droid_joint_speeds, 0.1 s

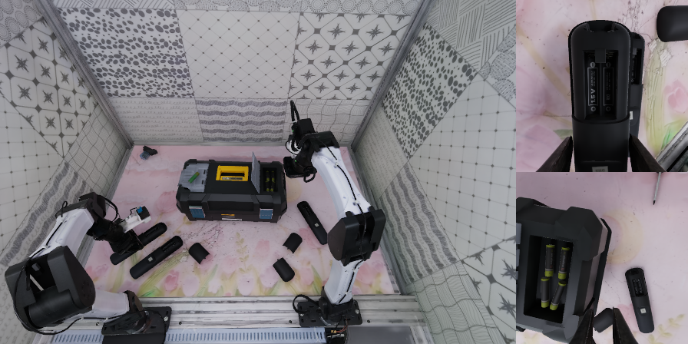R joints 12 107 112 -76 -3 5, 408 -207 224, 29 12 -95, 14 -99 -8, 16. L joints 22 84 55 -64 18 71, 227 343 86, 6 -32 -94, -74 -65 18, 49. Camera -86 -51 896, 60 -4 -80, -3 -100 2

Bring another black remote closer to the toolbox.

[0.20, 0.27, 0.39, -0.13, 0.11, 0.26, 0.83, -0.38, -0.28, -0.21, 0.12, -0.05, -0.24, 0.67]
